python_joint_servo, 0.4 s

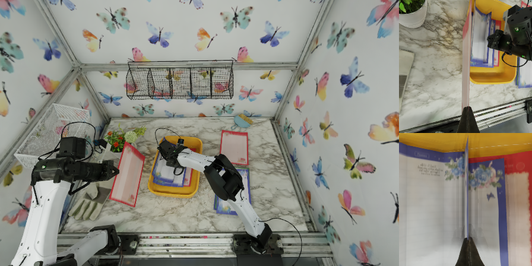R joints 49 133 104 -39 18 54, 385 57 39, 46 7 -88, -13 -98 -14, 2. L joints 6 61 74 -79 23 0, 208 263 270, 42 -33 -85, -6 -94 34, 1. Camera -120 -65 901, 63 0 -77, -1 -100 -1
right.servo_j([0.857, 2.323, 1.807, -0.678, 0.315, 0.944])
right.gripper.move(0.002)
left.servo_j([0.108, 1.067, 1.300, -1.387, 0.393, 0.003])
left.gripper.move(0.001)

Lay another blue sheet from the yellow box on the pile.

right.servo_j([0.816, 2.174, 1.645, -0.616, 0.160, 0.906])
right.gripper.move(0.000)
left.gripper.move(0.000)
